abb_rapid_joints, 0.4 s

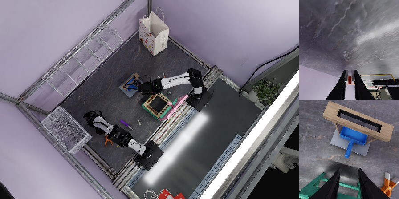R joints 47 104 79 -40 17 25, 331 -22 112, 49 10 -87, 28 -96 6, 40. L joints 10 121 89 -72 -13 39, 325 398 37, -27 18 -95, -52 -86 -2, 17. Camera -11 290 1498, 18 -20 -96, -74 -67 0
T_ROB_R: MoveAbsJ [47.2,104.4,79.2,-39.8,17.3,25.3], vmax, fine, tool0;
T_ROB_R: g_MoveTo 40.0;
T_ROB_L: MoveAbsJ [10.0,120.7,89.1,-71.7,-12.9,38.8], vmax, fine, tool0;
T_ROB_L: g_MoveTo 17.3;

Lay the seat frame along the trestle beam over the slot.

T_ROB_R: MoveAbsJ [42.8,94.7,77.2,-48.3,-3.4,-15.5], vmax, fine, tool0;
T_ROB_R: g_MoveTo 47.6;
T_ROB_L: MoveAbsJ [9.8,119.2,91.6,-77.4,-12.9,38.6], vmax, fine, tool0;
T_ROB_L: g_MoveTo 0.0;
